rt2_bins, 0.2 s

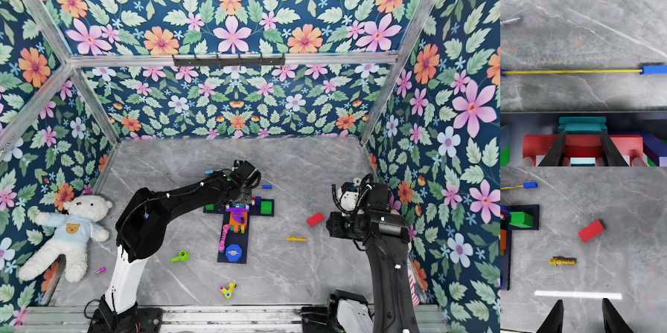R 218 -305 179, 45 18 -88, -1 -98 -21, 37. L 402 -16 61, 50 -5 -87, -8 -100 1, 33. Camera -119 -67 883, 62 1 -78, 0 -100 -1

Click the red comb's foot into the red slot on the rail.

0 128 128 128 128 128 128 152 129 129 128 128 126 131 193
